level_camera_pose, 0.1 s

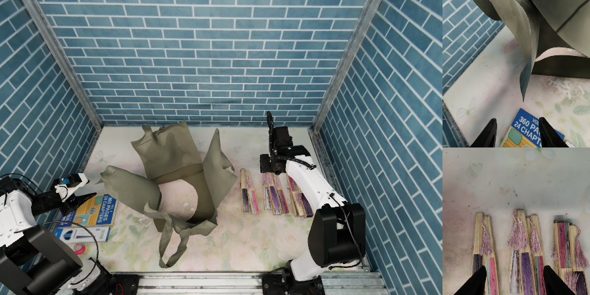R 201 725 516, 1 87 49, 100 -2 1, 60. L -428 674 381, 55 52 66, 58 34 -74, 46. Camera 880, 1 77 64, 100 -1 0
R550681379501587549600498501060 L393668345555552566558534426046

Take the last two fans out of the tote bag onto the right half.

R552674375499588548600500502061 L391668341552551568566527430047
